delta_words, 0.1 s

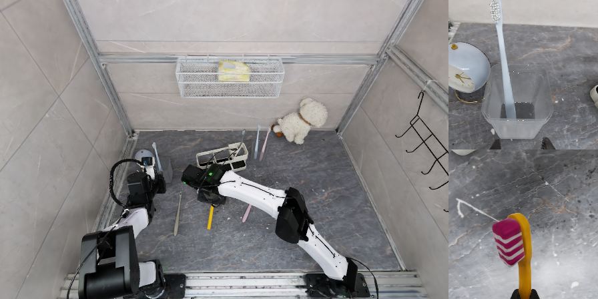R -32 791 414, 2 95 31, 99 3 -16, 8. L -263 755 495, 1 45 89, 100 -5 1, 26. Camera 885, 1 77 64, 100 -1 0

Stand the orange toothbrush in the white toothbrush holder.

R right 6 up 56 away 29 tipaway 12 ccw 4 tipleft 1 close 8 L right 15 down 21 near 26 tipnear 11 ccw 1 open 1
